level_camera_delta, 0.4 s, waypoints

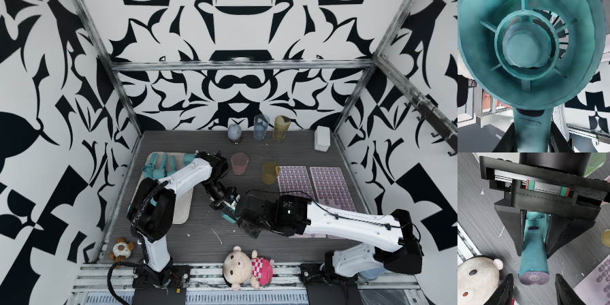R 55 680 266, -34 85 40, 55 -16 82, 41. L 32 722 291, 63 54 -56, 69 -5 72, 31. Camera 887, 0 78 62, 100 0 0

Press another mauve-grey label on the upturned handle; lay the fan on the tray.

R528487489497492496501 L475506500511509507487
